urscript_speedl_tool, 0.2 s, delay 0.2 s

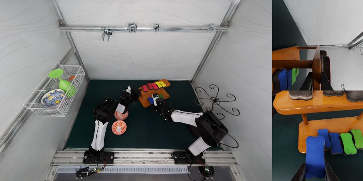R 145 774 522, -27 58 77, 95 1 32, 30. L 37 734 639, 68 1 73, 4 -100 -2, 13. Camera 875, 0 75 66, 100 0 0

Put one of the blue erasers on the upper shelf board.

speedl(in_tool([0.028, 0.046, -0.077, 0.08, -0.33, -0.16]), a=5) # right
rq_move(186) # right
speedl(in_tool([0.000, 0.000, 0.000, 0.00, 0.00, 0.00]), a=5) # left
rq_move(241) # left
